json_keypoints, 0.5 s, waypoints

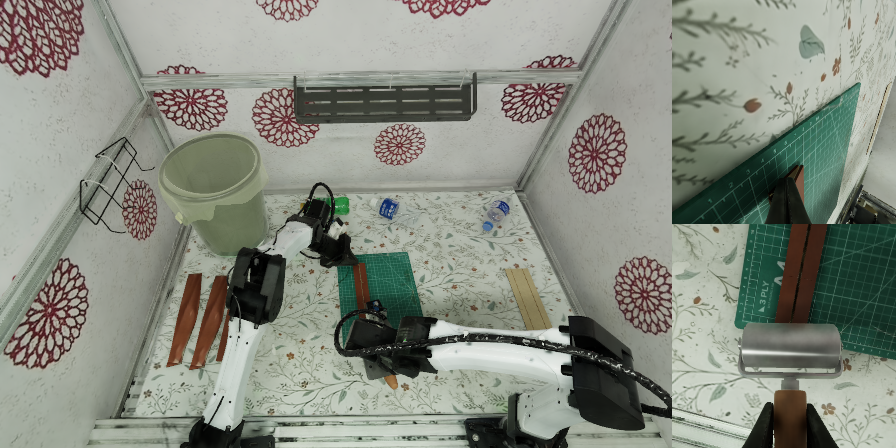R 156 -35 90, 30 8 -95, 18 -98 -3, 22. L 466 -10 20, -5 -72 -70, -9 -69 72, 0. Camera -104 68 878, 64 -3 -77, -7 -100 -2
{"right": {"points": [120.2, -45.1, 204.3, 151.8, -14.6, 90.7, 159.4, -56.4, 89.5]}, "left": {"points": [471.1, 76.1, 103.5, 464.8, -16.8, 27.2, 466.5, -3.0, 12.8]}}

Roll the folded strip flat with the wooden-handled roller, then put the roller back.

{"right": {"points": [130.9, -30.7, 182.9, 171.4, -22.8, 69.8, 171.8, -42.8, 70.3]}, "left": {"points": [470.1, 78.0, 99.9, 463.4, -12.9, 21.2, 464.8, 1.3, 7.2]}}
